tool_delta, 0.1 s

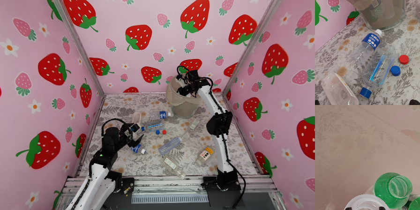R 155 678 682, -46 76 47, 78 9 63, 27. L -126 669 363, 54 39 75, 67 35 -66, 86. Camera 883, -1 77 64, 100 1 0

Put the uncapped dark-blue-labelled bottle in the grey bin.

R486500513503494502473 L500500500500500500501
